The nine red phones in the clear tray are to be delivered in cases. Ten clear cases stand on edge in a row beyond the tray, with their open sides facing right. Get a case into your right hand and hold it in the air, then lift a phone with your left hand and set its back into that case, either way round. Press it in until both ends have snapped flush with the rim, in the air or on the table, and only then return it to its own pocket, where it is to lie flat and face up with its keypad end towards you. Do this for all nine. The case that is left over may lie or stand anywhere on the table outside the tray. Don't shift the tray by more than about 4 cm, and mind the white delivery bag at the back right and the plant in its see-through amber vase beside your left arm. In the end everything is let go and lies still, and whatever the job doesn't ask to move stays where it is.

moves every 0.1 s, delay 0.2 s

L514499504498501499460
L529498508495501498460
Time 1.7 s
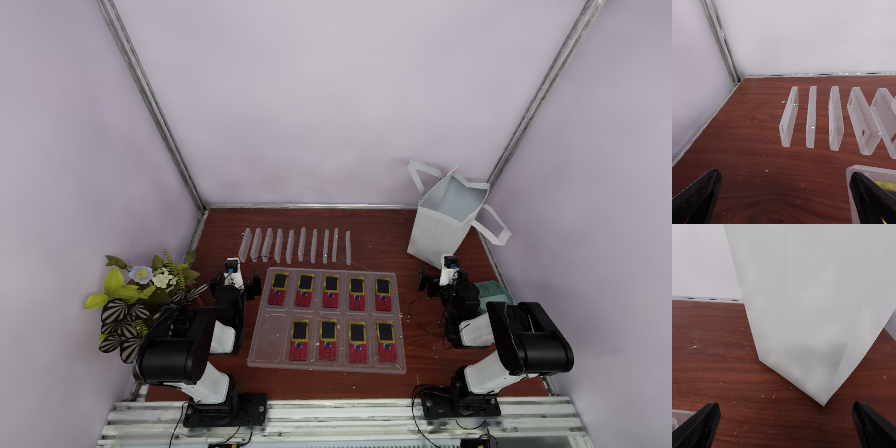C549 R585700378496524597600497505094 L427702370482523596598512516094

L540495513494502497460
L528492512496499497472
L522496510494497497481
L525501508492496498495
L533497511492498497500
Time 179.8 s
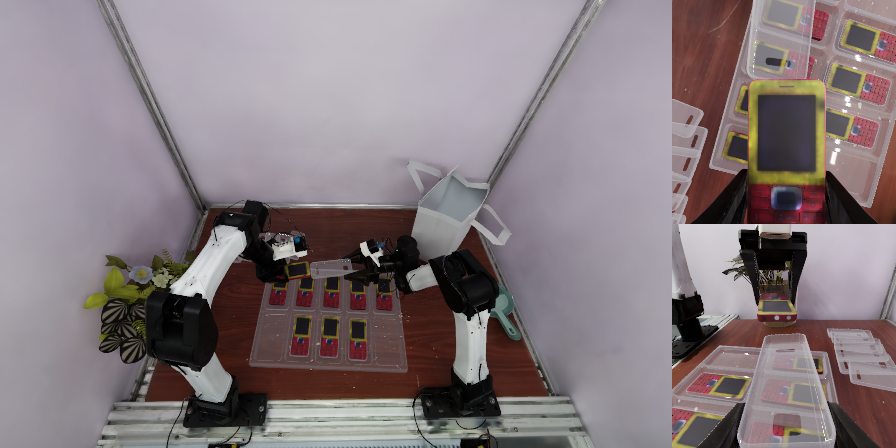C549 R510690365401503486486503599055 L470684360546589506520496402052

R466506491499497500490 L500494501
R460506491499496500490 L499497501
R466506491498497500490 L499499501
R473507493497499499490
R478507495495501498490
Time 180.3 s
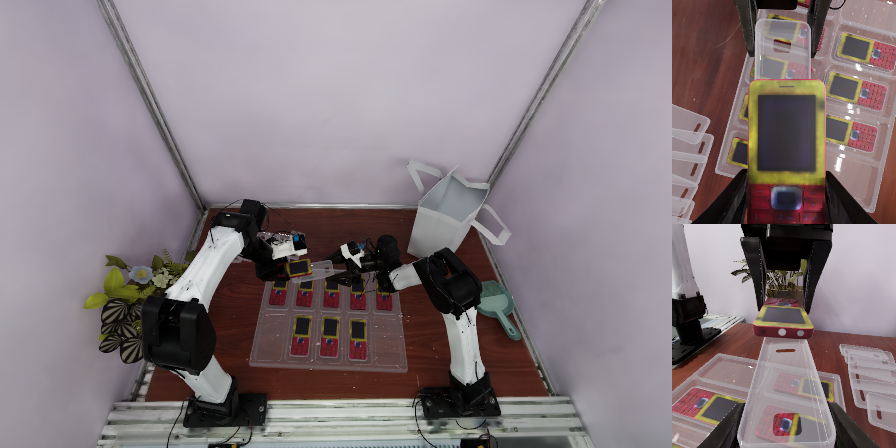C549 R496689361402501478478497597055 L471682360549587508519498402052

R478505496495502498490
R479505495495501498490
R482507496495501497490
R486508497495501497490
R487509497495501497490
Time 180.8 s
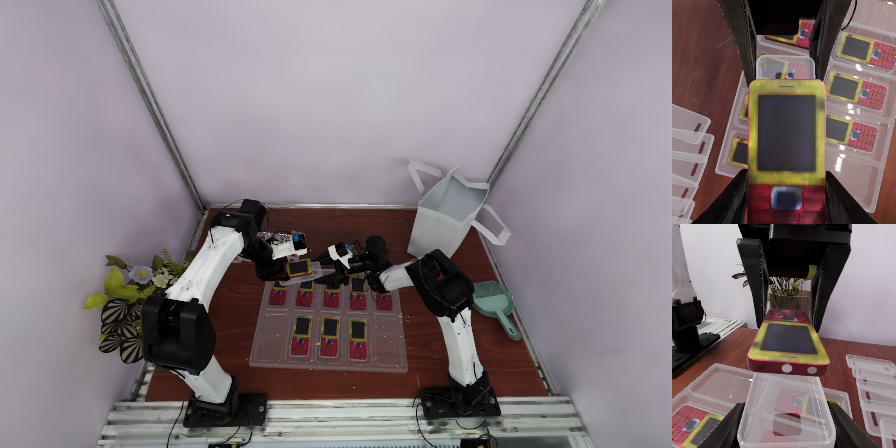C549 R489688359403500477477497597055 L471682360549587508519498402052

R487509496496501497490
R487508496497501498490
R487508496497501498490
R490508497497501498490
R493509498497501498490
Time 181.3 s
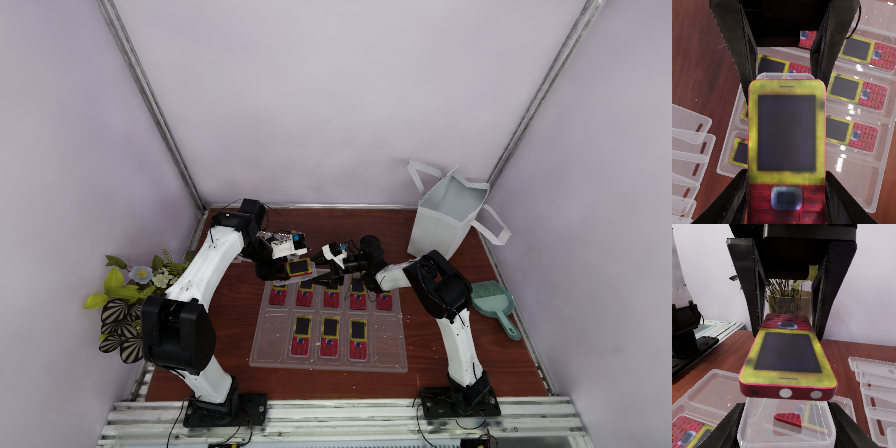C549 R485687358403501477477498597055 L471681360549587508519499402052

R495510498497501498490
R495510498497501498490
R495510498497500498490
R496510497497500498490
R496509498497500498490
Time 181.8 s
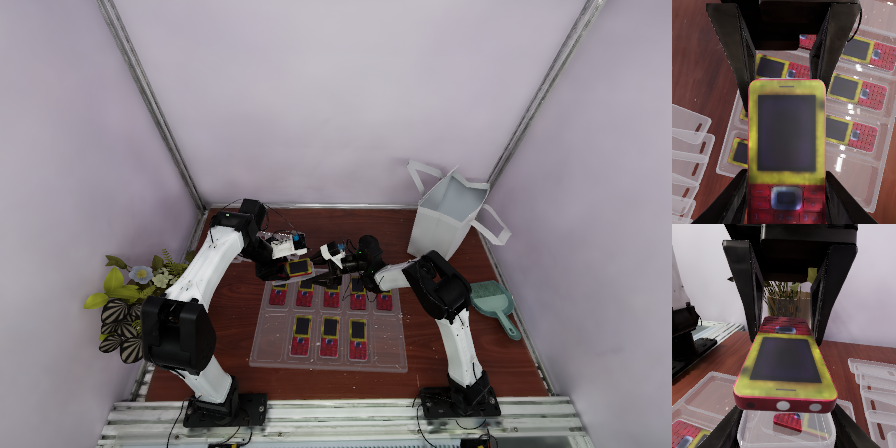C549 R484687358403501478478498597055 L471681360549587508519498402052

R498506498
R499503499
hold
hold
hold
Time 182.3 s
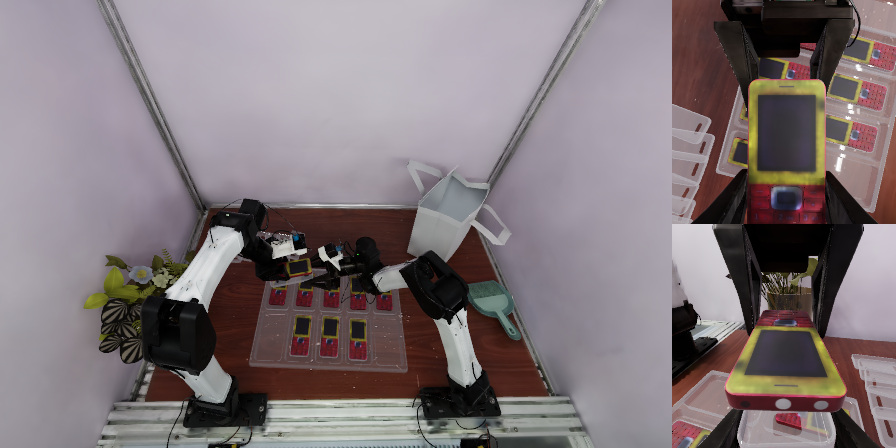C549 R483689358403502478478501597055 L471681360549587508519498402052

L499504500502499501490
L499507500504499502490
L500510500505499502490
L500510500506499502490
L500509502507499501490
L501508503507499501490
L502505502505500500490
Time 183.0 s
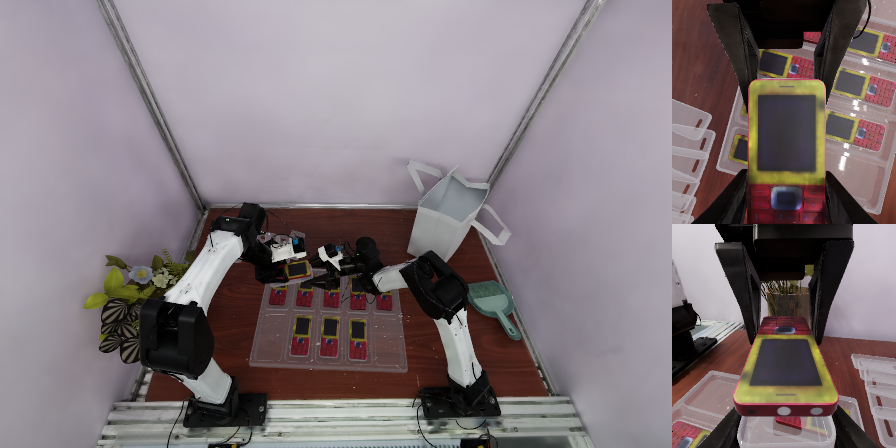C549 R483689358403502478478501597055 L469684360547587511520502402052

L503502502504500500490
L503501501
L503501500
L502501499
L502501498
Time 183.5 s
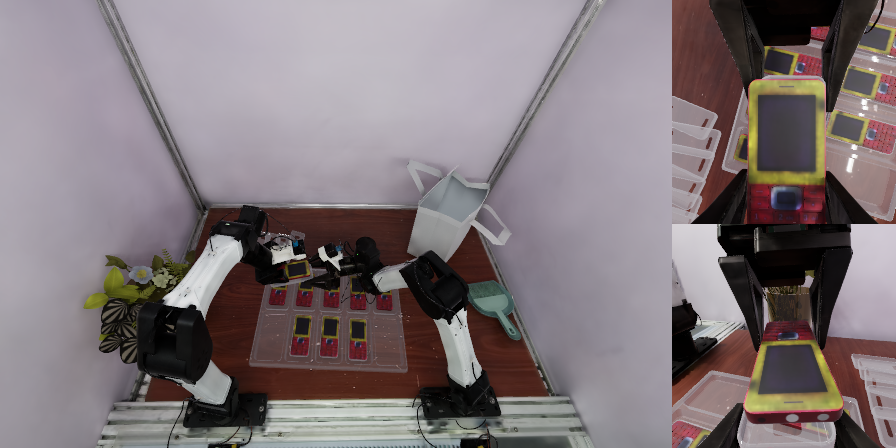C549 R483689358403502478478501597055 L469685361547587515520506402052

L502501499
hold
hold
hold
hold
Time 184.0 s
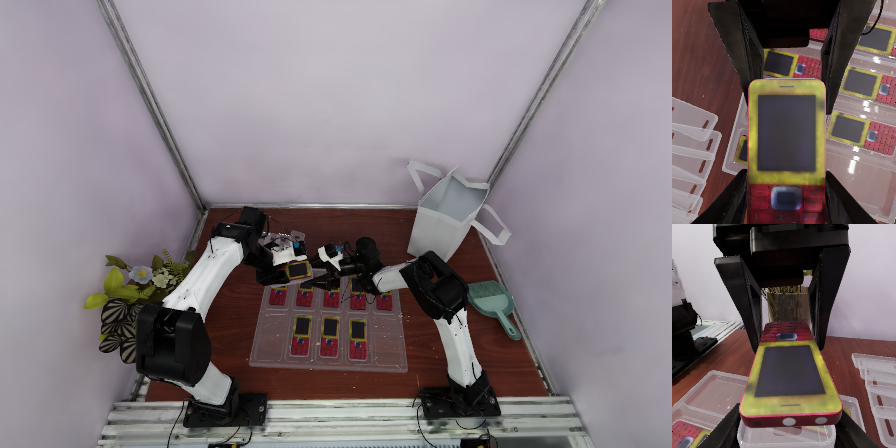C549 R483689358403502478478501597055 L470685361547587516520507402052

hold
L501501498
L501502497499501500490
L501502497
hold
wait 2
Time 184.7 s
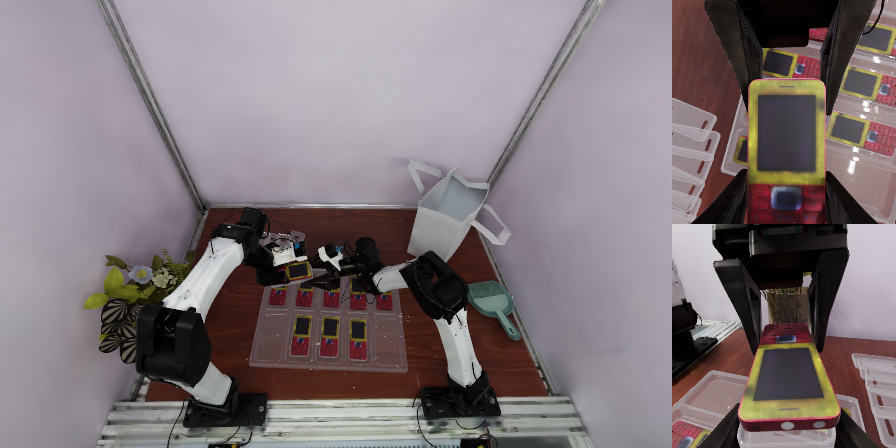C549 R483689358403502478478501597055 L470686360547587515520507402052

hold
L501501499
hold
L501501500500500500521
L500500500500500499521
L500500501500500499519
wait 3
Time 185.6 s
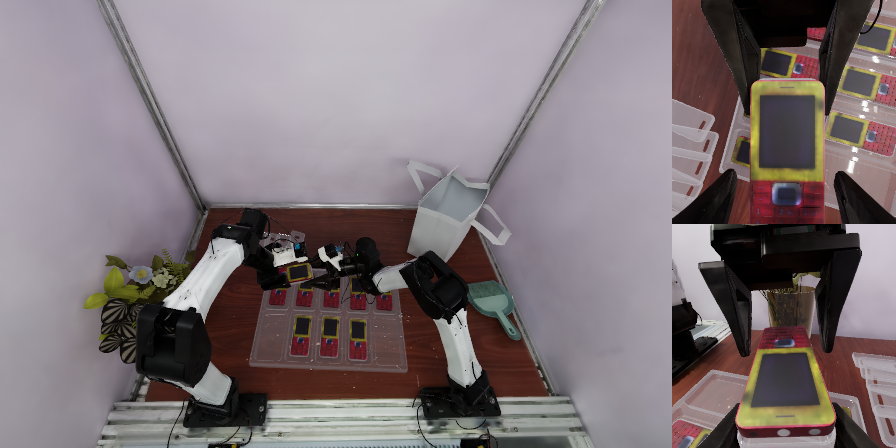C549 R483689358403502478478502597055 L470686360547587515520506402072

L500508500
L501515500
L501515500
L501509502
L501503504501500500460
L501501503501500500460
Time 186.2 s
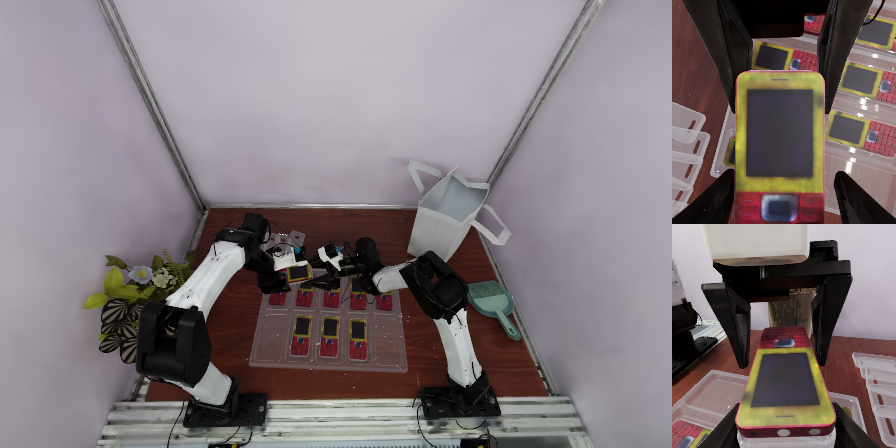C549 R483689358403502478478502597055 L470690359547587514520505402072

L501501501500500500460
L500501501500500500460
L500501501500500500460
L500501501500500500460
R500499501501500500526
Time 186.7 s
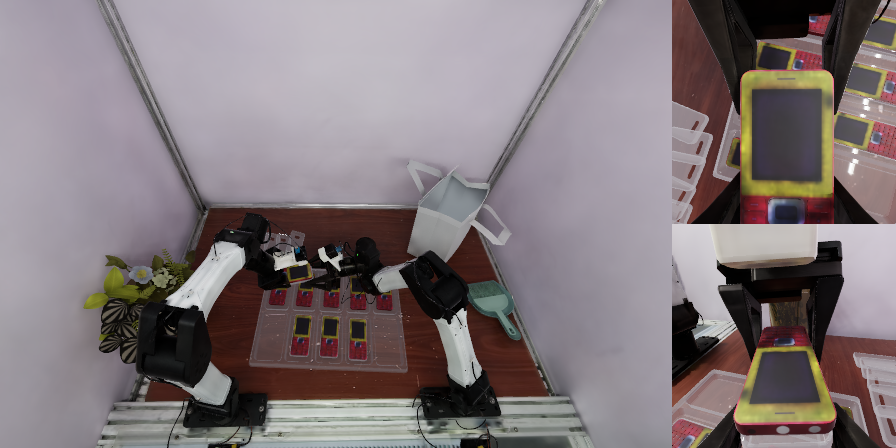C549 R483689357403502477477502597055 L470691360547587515520506402052

R500499501501500500526
R500499501501500500523
hold
hold
hold
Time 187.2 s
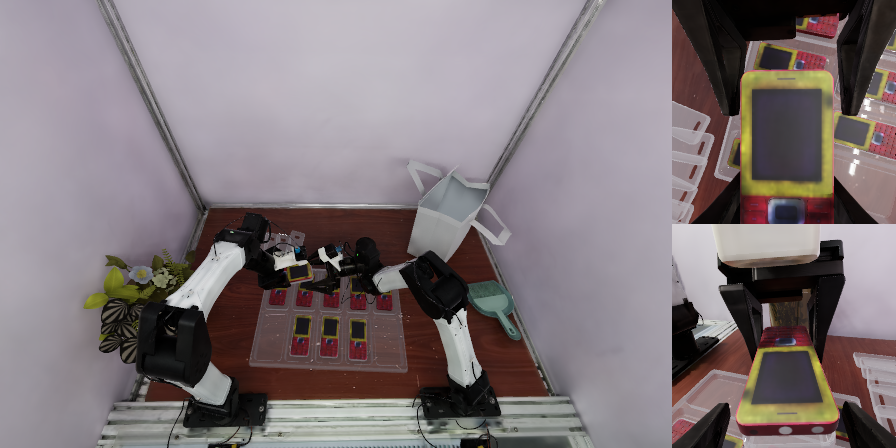C549 R483689357403502477477502597080 L470690360547587515520507402052

hold
R500498501522500505500
R500498501544500510500
R500498501562500515500
R500497501572500517500
R500497501576500518500
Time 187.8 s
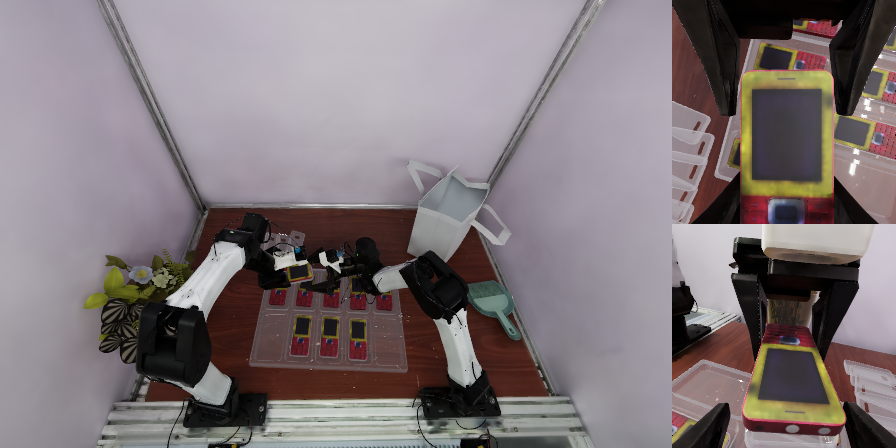C549 R483690357403502477477480595080 L470690360547587515520507402052

R500497501579500518500
R500497501580500519500
R500497501580500519500
R491496499559500514471
R484496497539500509471
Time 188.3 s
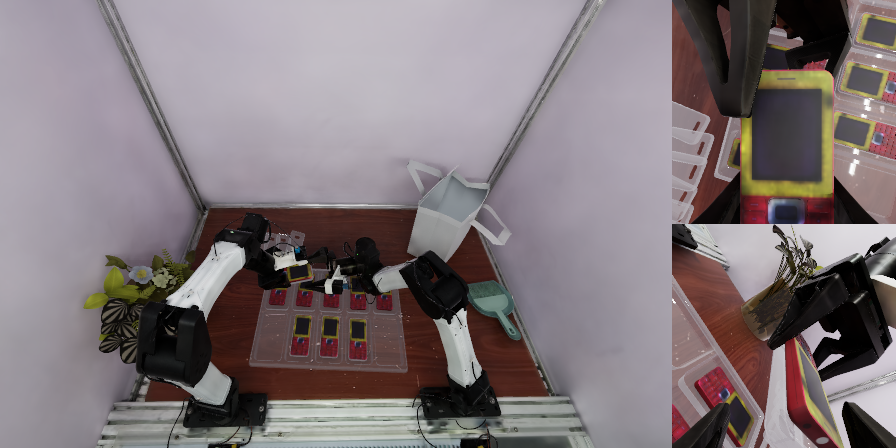C549 R483693358403501478490409541080 L470691360547587515520506402052

R482496497521500505484
R482500496510500502500
R486504498504501500500
R488506500
R489508500500501499500
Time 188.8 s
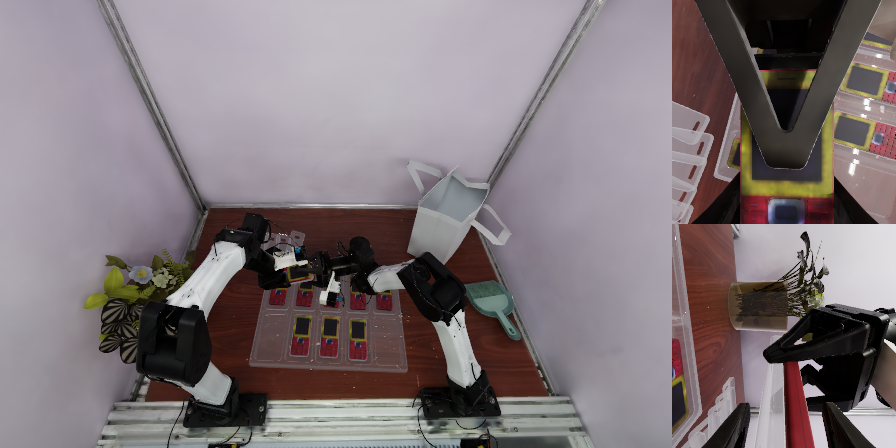C549 R477690358403499476501400499051 L470691360547587515520506402052

R489508500
R491508500
R494507500499501499490
R497507501499501499490
R498507501499501499494
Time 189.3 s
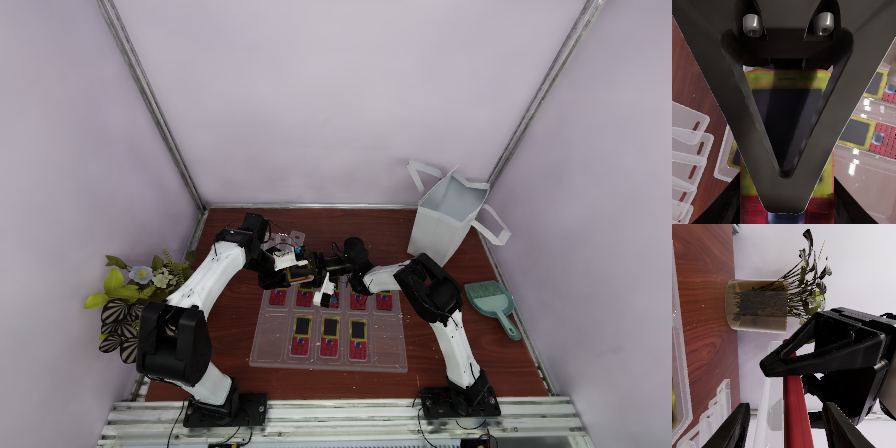C549 R473690357403499477502400496049 L470691360547587515520506402052

R499507501
R499507501
R499506500
R499504500499500499483
R499502500499500500483
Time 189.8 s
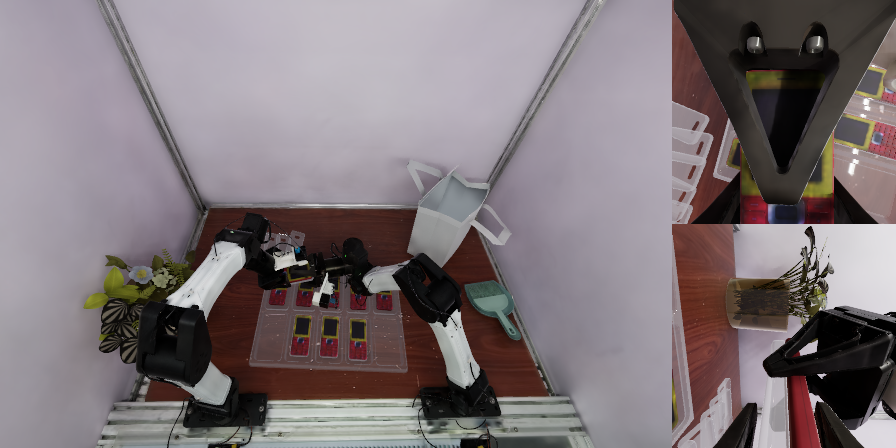C549 R473691358403500478501400496041 L470691360547587515520506402052

R499500500499500500491
hold
hold
hold
L501499500501500499515
L501499500501500499515
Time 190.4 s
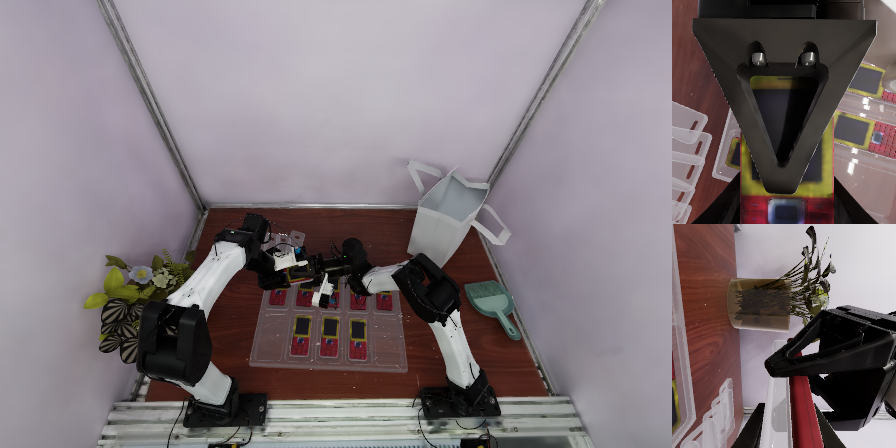C549 R473691358403500478501400497025 L470691360546587515520506402052

L501499500500500499513
R501498500
R501495499
R501495499
R501495499502499501476 L499496501
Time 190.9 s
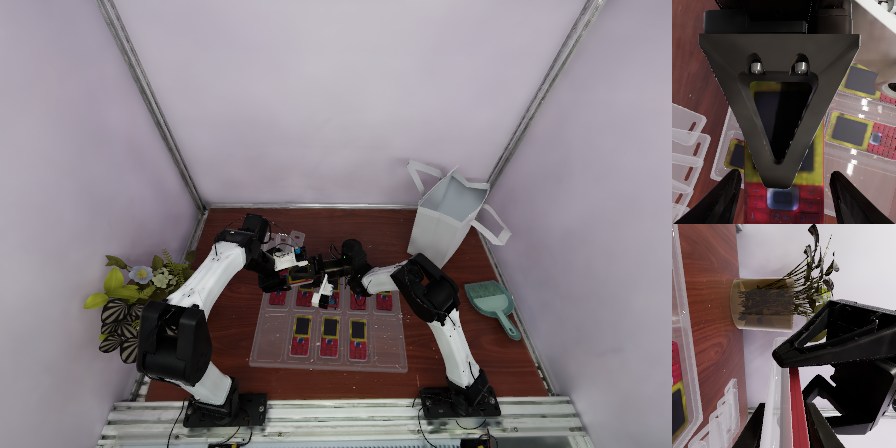C549 R472693358402500478500400499024 L470691360547587514520505402066

R501495499502500501476 L500493501
R501495499502500501490 L500493501
R501496499502500501489 L500493501
R501496499502499501489 L500493502
R500496499 L500494502
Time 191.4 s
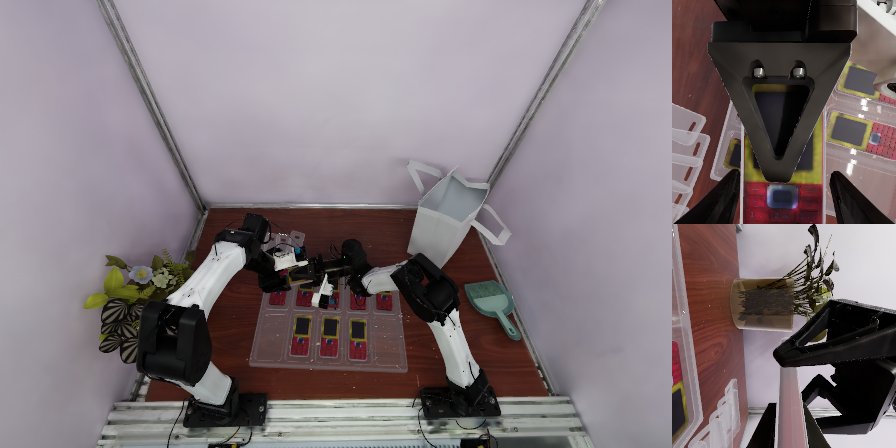C549 R472693358402500478500400499012 L470691360547587514520505402066

R500496499 L500494501
R500496500 L500496501
R500496500 L500498500
R500496500
R500496500
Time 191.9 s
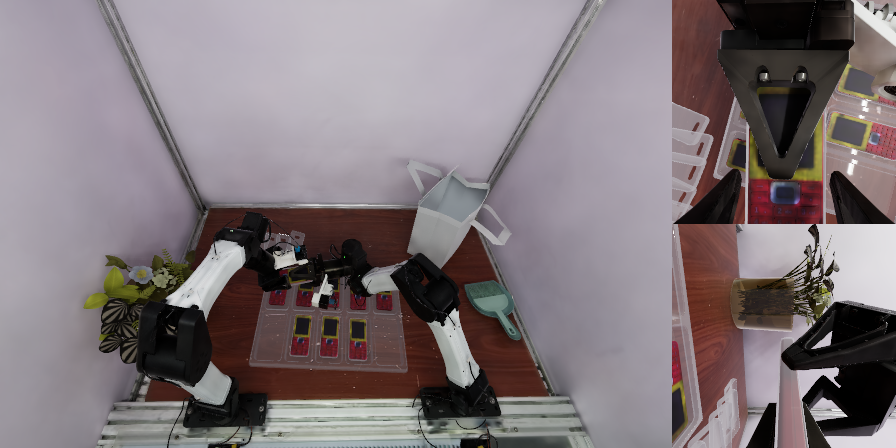C549 R472693358402500478500400498012 L470690360547587514520505402066

R500496500
R500496500
R500496500
R500497500
R500497500
R500497500
R500497501
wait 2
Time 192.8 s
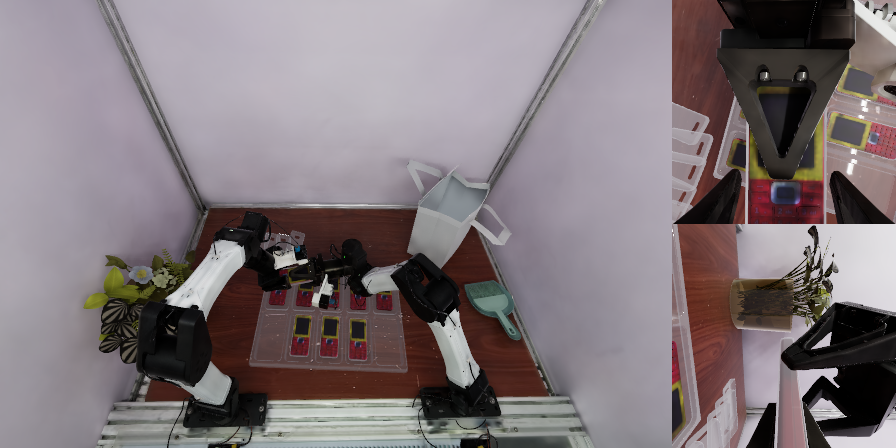C549 R472692358403500478500400497012 L470690360547587514520505402066

hold
hold
hold
L500500500501500500460
L500500500501500500460
L500500500501500500460
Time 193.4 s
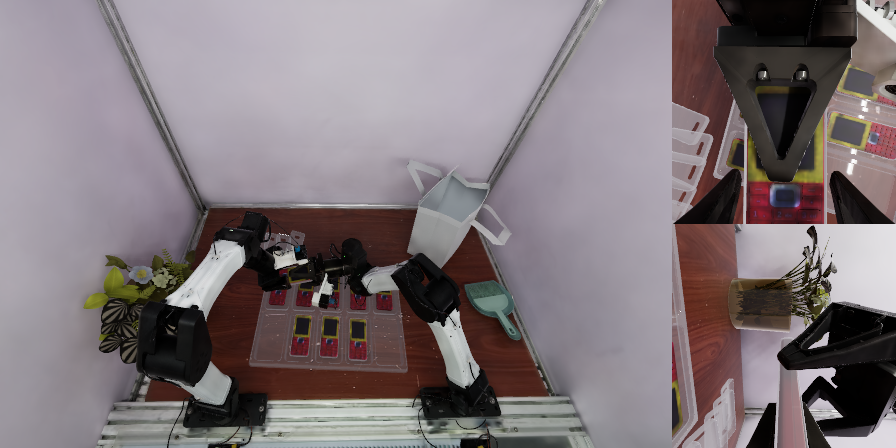C549 R472692358403500477501400497012 L470690360547587514520505402061

L500500500501500500460
L500500500500500500460
R500501501499501500539
R500501500499501500539
R500501500499501500528
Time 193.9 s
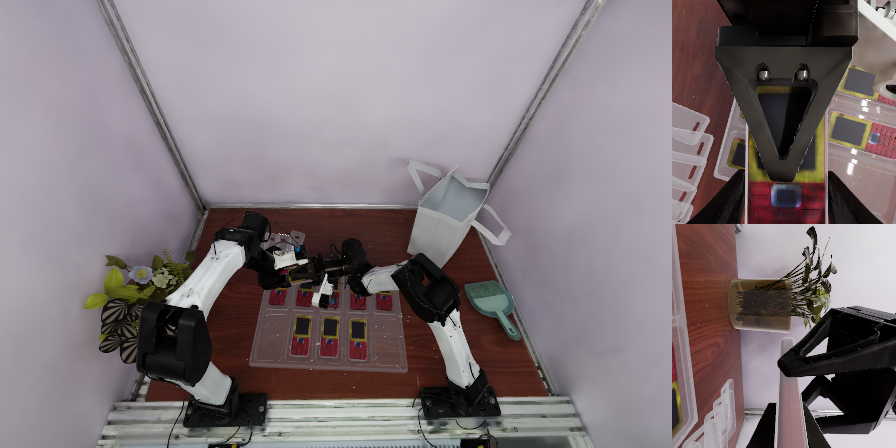C549 R472692358403500477501400497017 L470689360547587514520505402056

hold
R500502500
R500503500
R500503500
R515503503497500498516
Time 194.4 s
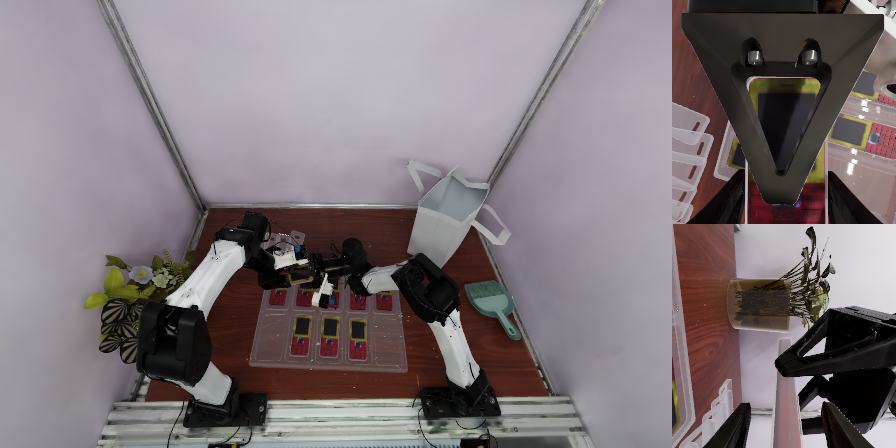C549 R472691358403499477501400497050 L470689360547587514520505402056

R529503507495500498516
R531503505495499498508
R538503509497500499529
R540503507498499499529
R544504505498499499516
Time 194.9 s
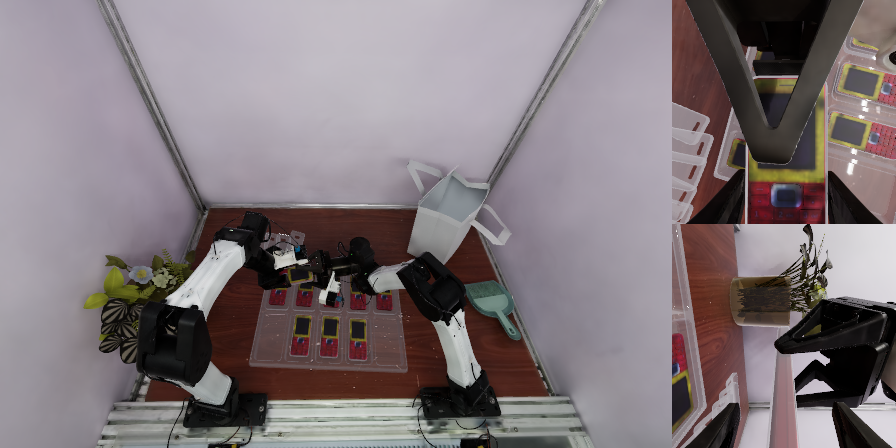C549 R479691360402500479500400500072 L470689360547587514520505402056

R533502503
R533500503500500499500 L511502495500495500490
R535498503500501499500 L522505490500490499490
R542497503499503498500 L531507485499485499490
R532499503 L522505491499486499490
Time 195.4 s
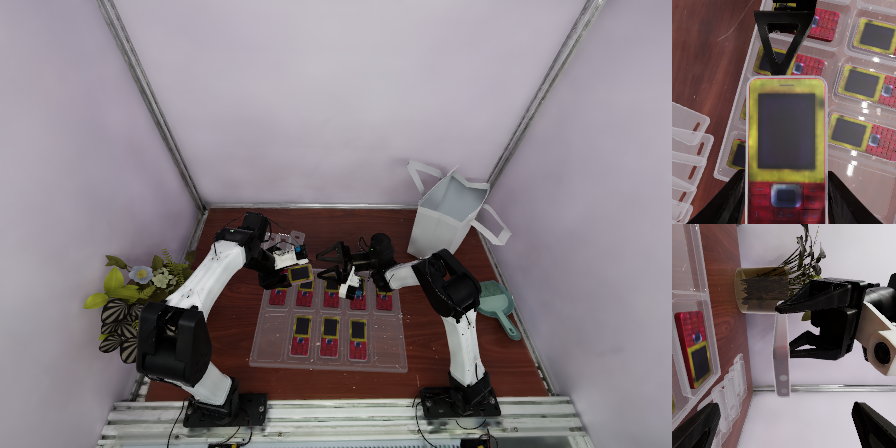C549 R493690365401500483500400502094 L472690359547587515521505402055

R528492506500503499500 L520505496499483499490
R524487507499502499500 L522507497499481500490
R528482508497503498500 L527509493499478500490
R522488506497502498500 L521506495500483500490
R522487506496503498500 L519505499501481499490
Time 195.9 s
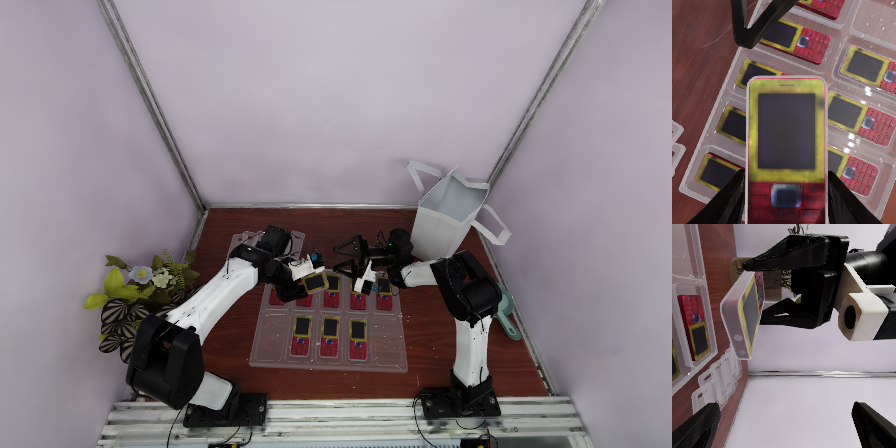C549 R505683368401499489501400499094 L484692352546587519533503406055

R521487505494502498500 L520505500501479499490
R525481506494503498500 L526507496501477499490
R521485505495502498500 L521505497501482499490
R521483504495502498500 L519504500501480499490
R521481503494502498500 L521504500502478499490
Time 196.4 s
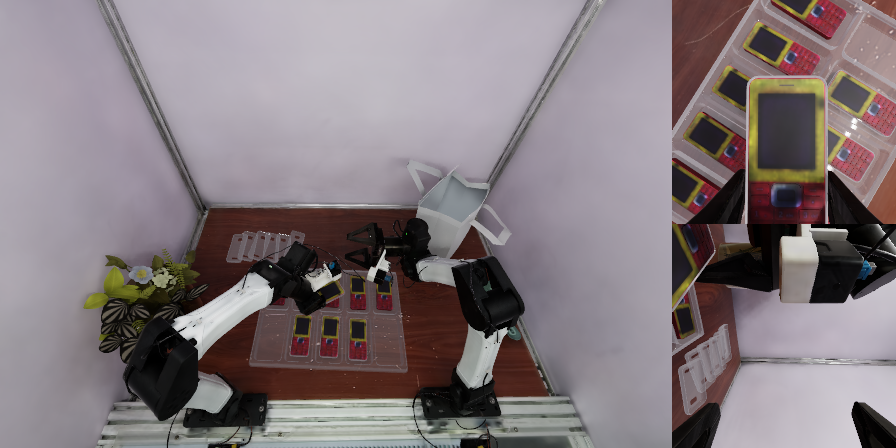C549 R514672372400499495501400497094 L495695346543587524548500412055

R525475504494503498500 L527507497501477499490
R521480504495502499500 L521508498501482499490
R520480501495502499500 L519511501500480500490
R521482499494502499500 L522511501501478500490
R526476499494503499500 L528511498501476500490
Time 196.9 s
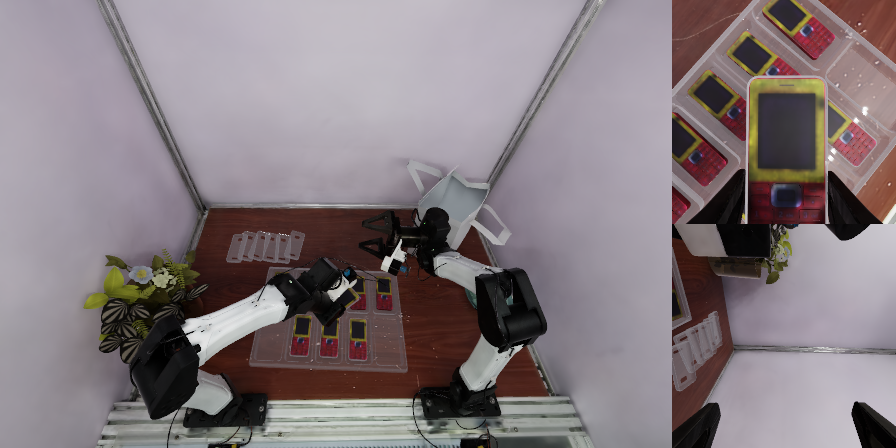C549 R523660373400499501501400497094 L505696340541587529562498421055

R521480499495502499500 L524506501502481499490
R520479497495502499500 L524501505503480498490
R521480494494502499500 L526501504504478497490
R526477493493503499500 L531504501503477498490
R520482495494502499500 L525504500503482499490
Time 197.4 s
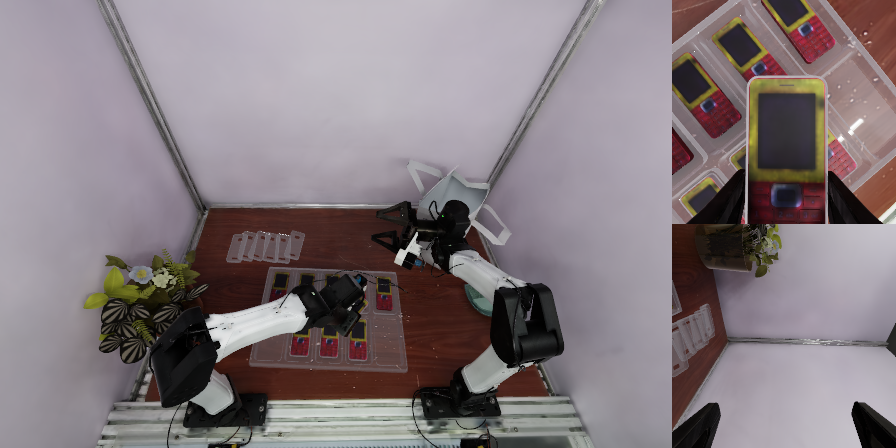C549 R531650372400499506501400497094 L514700336534588534575496434055

R511492497495500499500 L525505501503479499490
R503504500493499499500 L526506499503477499490
R502510503493499500500 L527507498503476500490
R502509504494499500500 L530510492502476500490
R502509504496499500500 L528511492502474501490
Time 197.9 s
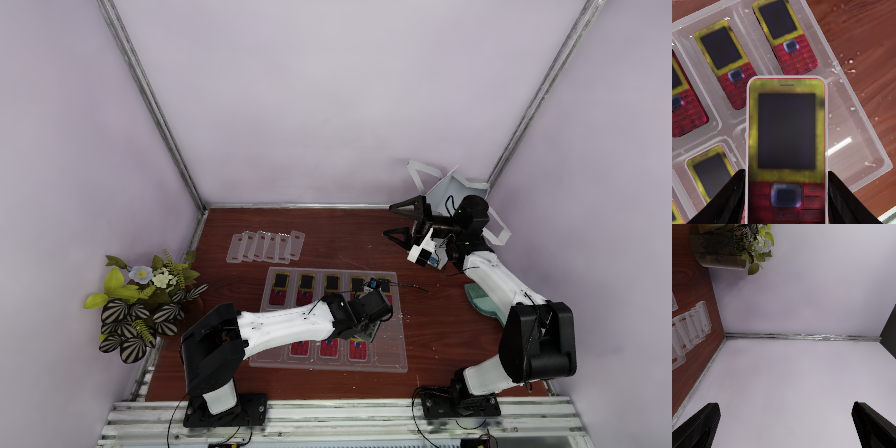C549 R536642370400499508501400497094 L527702331530587539586493449055

R502510504496499499500 L525511495502475501490
R501510504496500499500 L522514494502475502490
R501509504496500499500 L517516496502475503490
R500507504 L514517497503477503490
R500504503 L505515500503482504490
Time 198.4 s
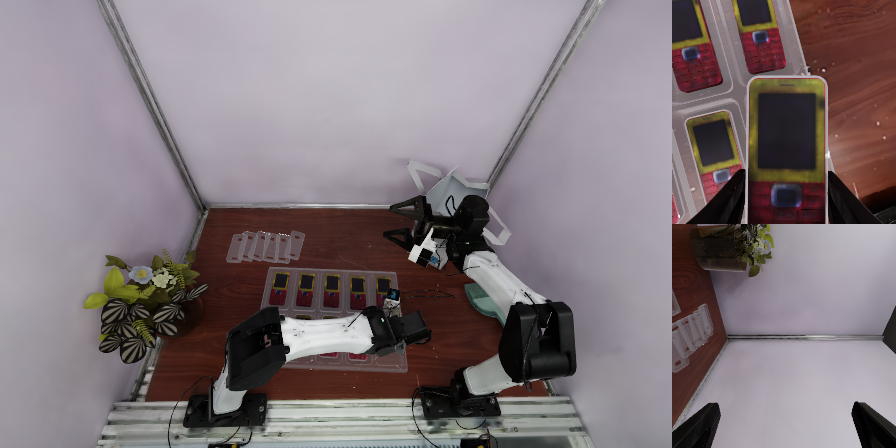C549 R537643370400499508501400500094 L543705325523588542595489471055

L495518504504486506490
L491519507505489507490
R500497500 L492520508505491507490
R500497500 L493520507505493507490
R500497500 L494517507505495506490
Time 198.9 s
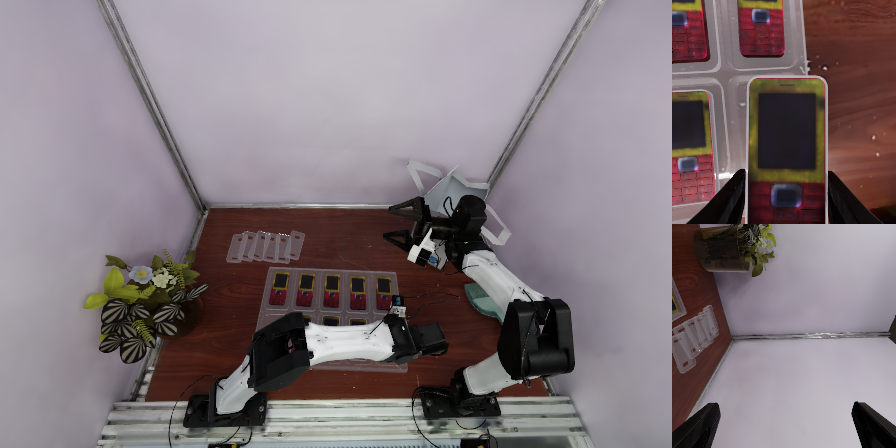C549 R537645370400500508500400503094 L547709322516589543598489487055

R500497500 L495515507505496506490
R500498499 L495514507505496506490
L495516507505496506490
L495515507505496506490
L494511507506497505490
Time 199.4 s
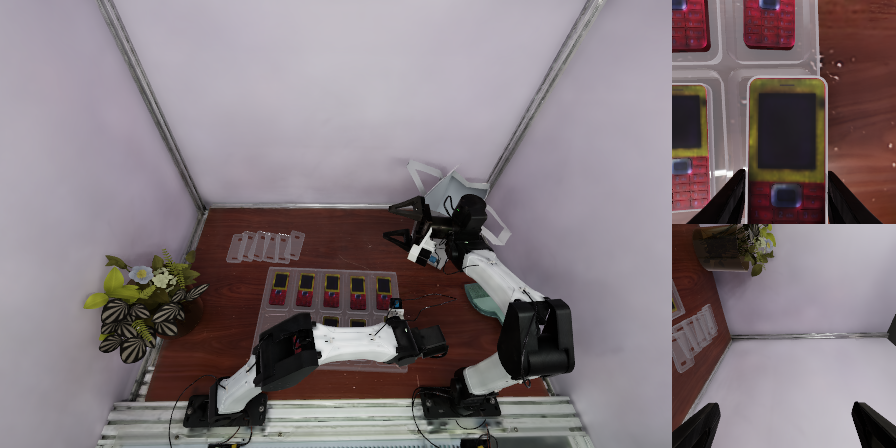C549 R537644371400500508500400502094 L547714322512589543599491490055

L495508507506497505490
L495507507506498505490
L495507507506498505490
L495507507506498505490
L495506506505498504490
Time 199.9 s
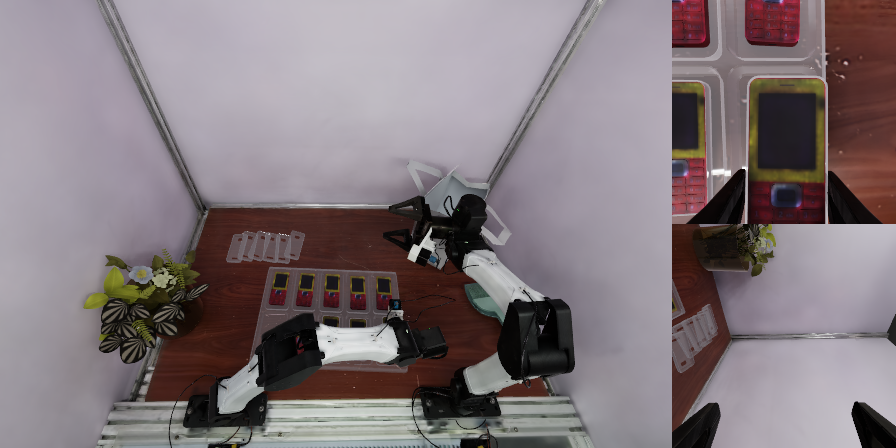C549 R537644371400500508500400502094 L546715322511590543599492492055

L496503504504499503490
L497500503502499502490
L498499501
hold
hold
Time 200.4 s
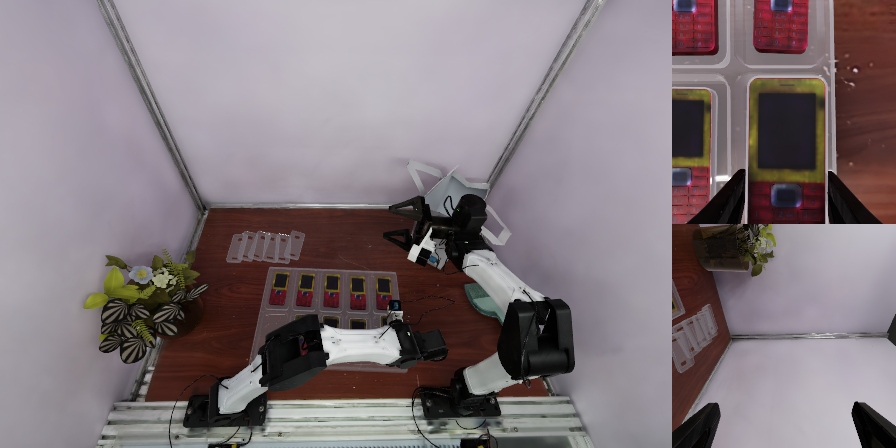C549 R537644371400500508500400502094 L545717324507588547600496493055

hold
hold
hold
L500507499499500501490
L500514499499500502490
L500520500499500504490
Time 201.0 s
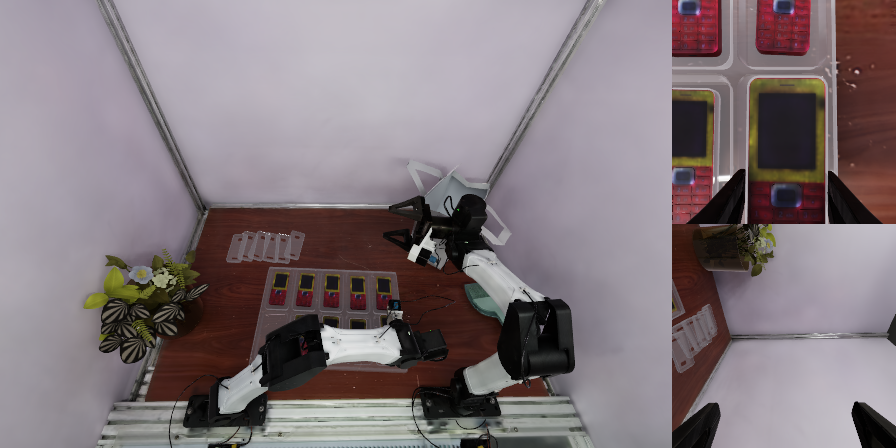C549 R537644371400500508500400502094 L545717324506588548600497493055

L501521500499500504490
L502517500
L502512500499500501490
L502509500499500501490
L501509500
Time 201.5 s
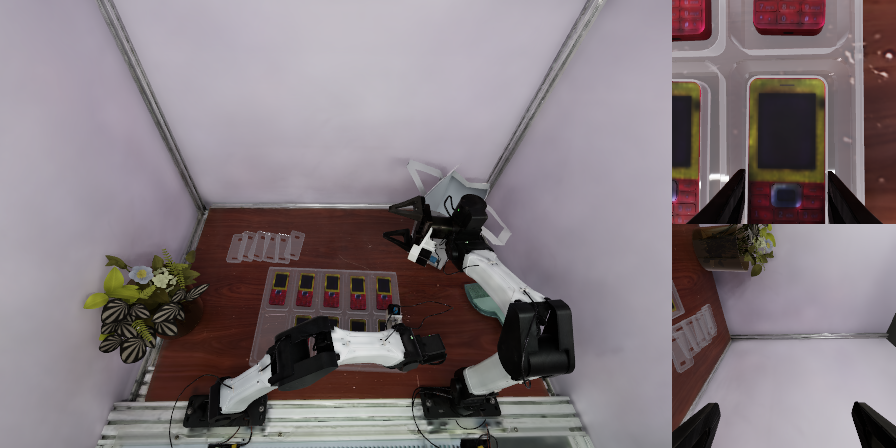C549 R537644370400500508500400502094 L544724324501589546600503493055

L501509500499500501514
L500509499499501501505
L500508499
L499506499
L499506499
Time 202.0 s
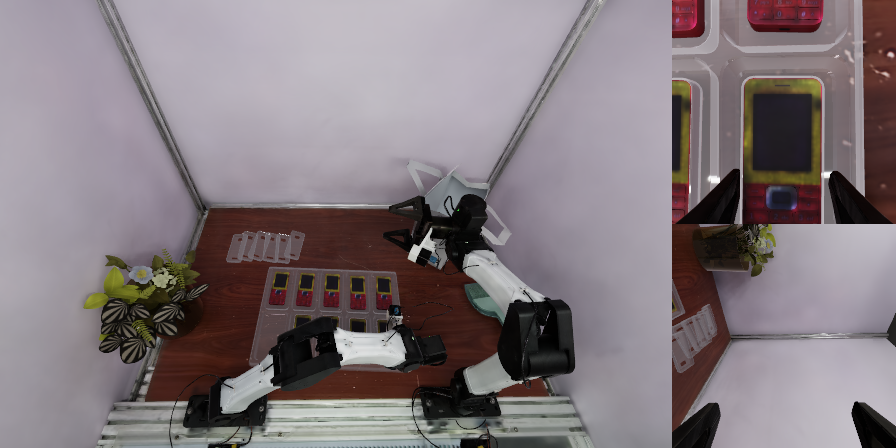C549 R537644370400500508500400502094 L545725324500588547600503494062

L499506499
L499506499
L499506499
L499506499
L499481499500500496500
L499457499501500490500
L497436499501501490500
L497414501502501489500
L500425502503501491500
L490445513503501495500
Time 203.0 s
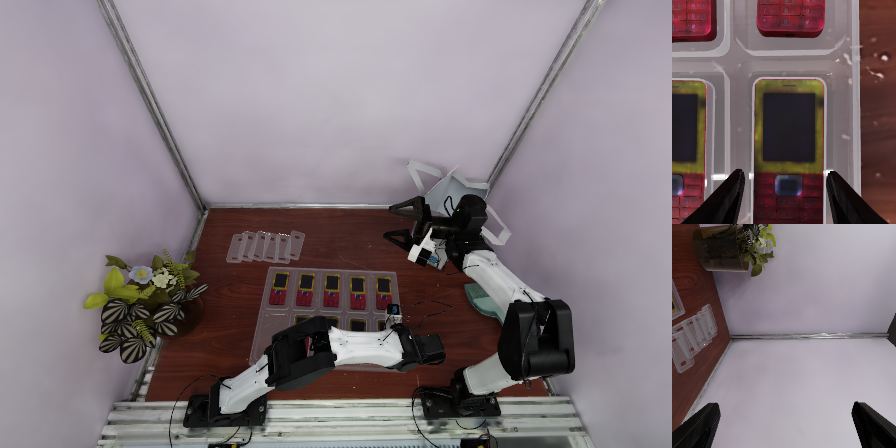C549 R537644370400500508500400502094 L544720323503588547600500493060

L477467524
L469476530502501502500
L465477537502500501509
L470474537503501499509
L472474536503502497505
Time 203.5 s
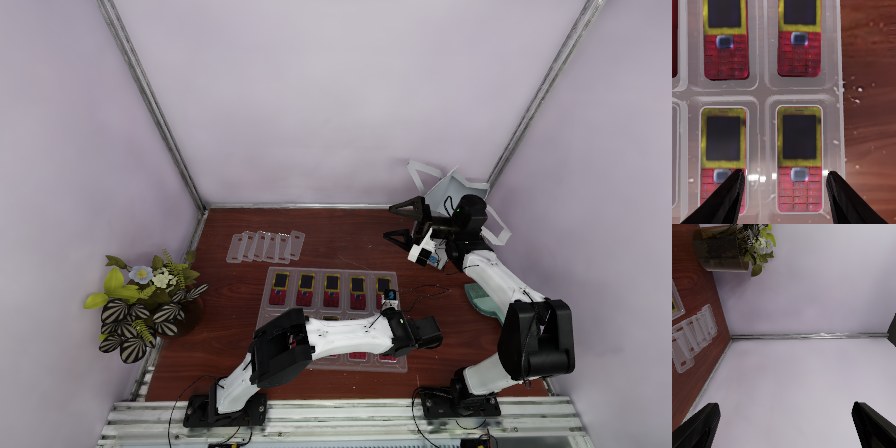C549 R537644370400500508500400502094 L538709329504588548600500492062

L482475526503503496500
L482477527504503496500
L481477529504503496500
L475478534504503497500
L480477530504502496500
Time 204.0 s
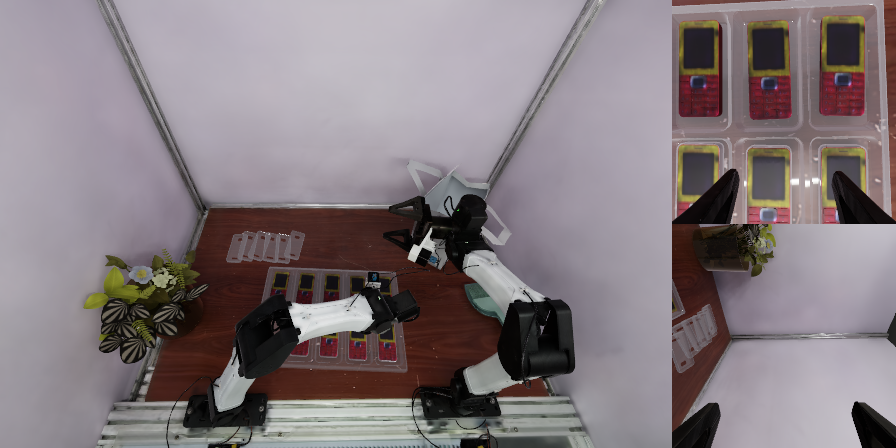C549 R537644370400500508500400502094 L527708341501588548600504492069

L482476529504502496500
L482477529505503496500
L477478533505503497500
L480477529505502497500
L481476530505502496500
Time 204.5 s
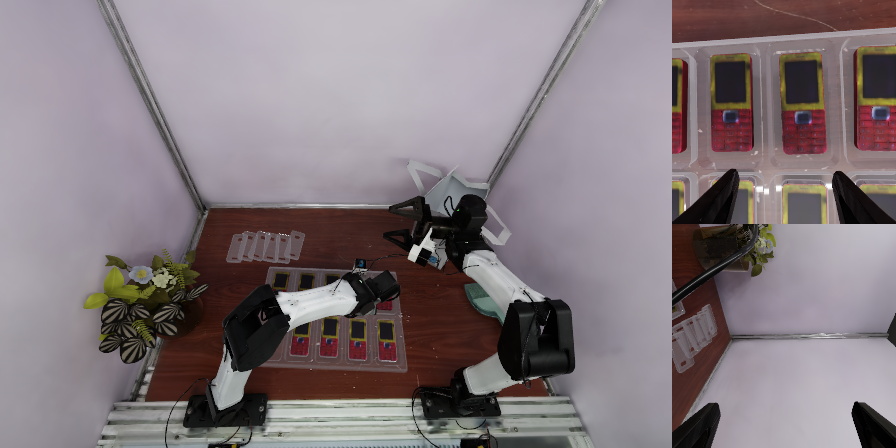C549 R537644370400500508500400502094 L517708352499588548599506491069

L481476530505503496500
L476477535505503497500
L480476530505502497500
L481476529506503497500
L481477529506504497500
